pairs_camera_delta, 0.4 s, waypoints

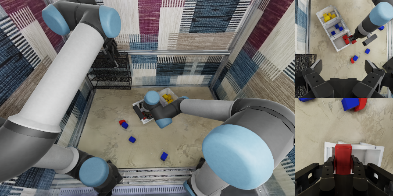R -23 112 888, -17 40 90, -56 -79 25, 30. L -152 -189 626, 28 60 75, 2 77 -63, 85. Camera 884, -1 -63 -77

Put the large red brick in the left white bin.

R: position x=-14 y=-66 z=+84 rotation rx=+4.4 ry=-0.1 rz=+5.7 grip=-30 | L: position x=+0 y=+0 z=+0 rotation rx=+0.2 ry=+0.1 rz=-0.2
